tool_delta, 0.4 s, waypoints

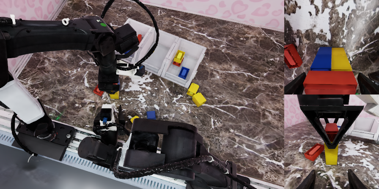R -104 658 261, 1 13 99, 100 0 -1, 54. L -104 625 355, 0 100 0, 1 0 -100, 85. Camera 714, 0 90 43, 100 -1 0

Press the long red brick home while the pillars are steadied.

R500500500500500500501 L499499516500500500501
